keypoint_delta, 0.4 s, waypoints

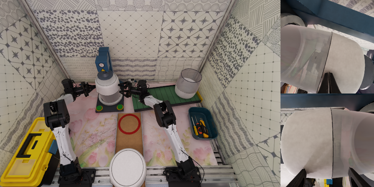R -145 743 655, -98 1 20, 0 100 -2, 74. L -342 741 671, 90 7 43, -8 -95 31, 3. Camera 889, 1 77 63, 100 -1 0

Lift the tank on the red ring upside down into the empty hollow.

R479510486498493484497502491 L520516497510497475510488476
